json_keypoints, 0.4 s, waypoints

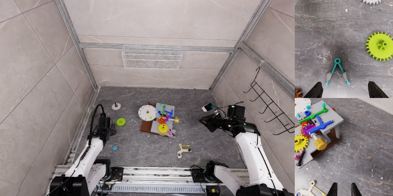R 259 -264 222, 59 45 -67, 61 -79 1, 20. L 249 334 84, 57 18 -80, 31 -95 1, 64. Camera -119 83 849, 65 -1 -76, 1 -100 3
{"right": {"points": [188.7, -318.2, 303.3, 246.6, -248.4, 222.3, 271.3, -280.1, 222.5]}, "left": {"points": [180.5, 313.4, 180.2, 261.9, 294.5, 84.3, 235.8, 374.5, 83.3]}}

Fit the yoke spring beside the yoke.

{"right": {"points": [188.6, -318.1, 303.3, 246.6, -248.5, 222.2, 270.9, -279.7, 222.4]}, "left": {"points": [175.6, 330.8, 162.3, 259.0, 312.1, 67.9, 231.7, 392.5, 66.1]}}
